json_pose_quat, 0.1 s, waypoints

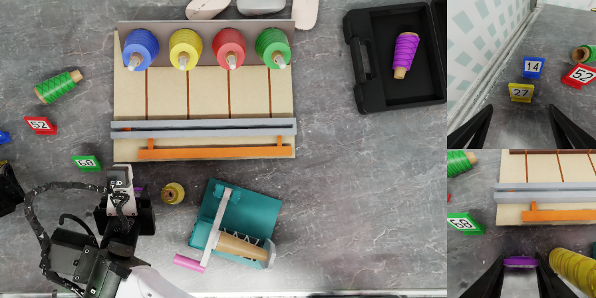R 259 153 43, 65 0 -76, 0 -100 0, 43. L 281 439 58, 66 34 -67, 43 -90 -4, 85. Camera 278 -4 719, 10 -3 -99, 0 -100 3
{"right": {"position": [0.259, 0.153, 0.043], "rotation": [0.000, -0.938, -0.002, -0.346], "gripper": 0.043}, "left": {"position": [0.281, 0.439, 0.058], "rotation": [0.106, -0.893, -0.191, -0.394], "gripper": 0.085}}

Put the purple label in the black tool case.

{"right": {"position": [0.259, 0.142, 0.073], "rotation": [0.001, -0.941, -0.008, -0.339], "gripper": 0.000}, "left": {"position": [0.280, 0.439, 0.058], "rotation": [0.109, -0.892, -0.191, -0.395], "gripper": 0.086}}
